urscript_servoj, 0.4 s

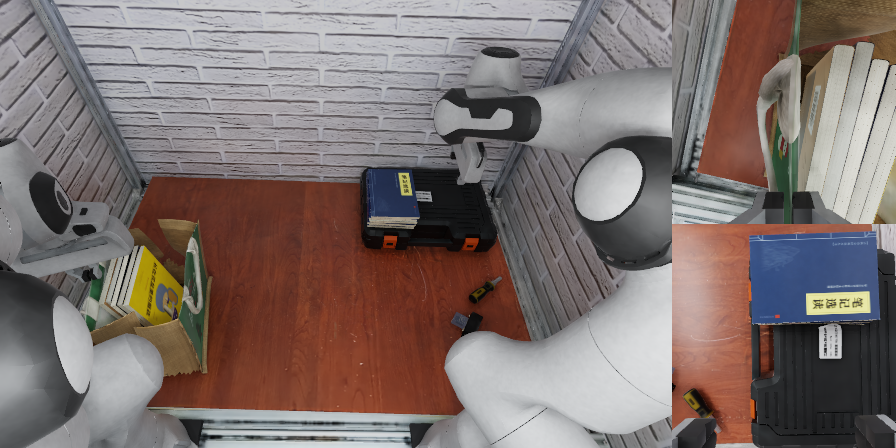R joints -61 17 60 -116 -17 123 -36, 575 -346 276, 0 0 -100, 100 -1 0, 76. L joints 40 -33 -16 -162 -11 118 62, 267 427 246, -17 -12 -98, 30 -95 6, 4. Camera -115 -40 891, 63 -1 -78, 1 -100 3
servoj([-1.0663, 0.2887, 1.0484, -2.0330, -0.3012, 2.1539, -0.6364]) # right
rq_move(8) # right
servoj([0.7060, -0.5681, -0.2728, -2.8282, -0.1896, 2.0589, 1.0843]) # left
rq_move(241) # left

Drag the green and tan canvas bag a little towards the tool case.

rq_move(2) # right
servoj([0.6534, -0.5619, -0.2535, -2.8408, -0.2722, 2.0501, 1.1117]) # left
rq_move(255) # left
